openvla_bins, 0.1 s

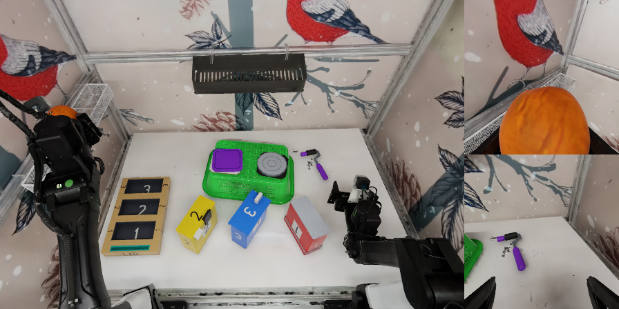R 405 111 879, 20 -65 74, 98 12 -16, 90. L -411 -74 629, -57 -53 62, 79 -55 26, 70. Camera 894, -3 -63 -78

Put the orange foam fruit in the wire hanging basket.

128 128 128 128 128 128 255 115 137 131 115 124 109 168
